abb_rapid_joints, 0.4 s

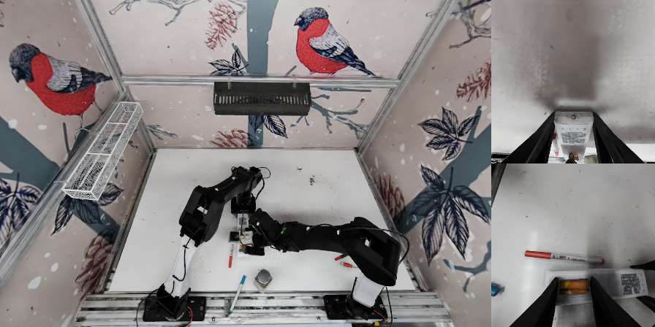R joints 57 104 55 -4 -13 -32, 205 80 39, 12 62 -78, 99 0 16, 42. L joints -32 130 103 -68 4 -32, 339 78 15, -14 2 -99, 0 -100 -2, 49. Camera -99 85 884, 64 -2 -76, -1 -100 2
T_ROB_R: MoveAbsJ [56.7,103.9,55.3,-3.7,-12.8,-31.9], vmax, fine, tool0;
T_ROB_R: g_MoveTo 41.9;
T_ROB_L: MoveAbsJ [-31.6,129.9,102.6,-68.4,3.9,-32.5], vmax, fine, tool0;
T_ROB_L: g_MoveTo 48.8;

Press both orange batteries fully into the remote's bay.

T_ROB_R: MoveAbsJ [53.5,107.5,59.5,-8.2,-20.2,-30.2], vmax, fine, tool0;
T_ROB_R: g_MoveTo 35.0;
T_ROB_L: MoveAbsJ [-32.0,130.4,102.3,-64.6,4.1,-32.5], vmax, fine, tool0;
T_ROB_L: g_MoveTo 5.8;
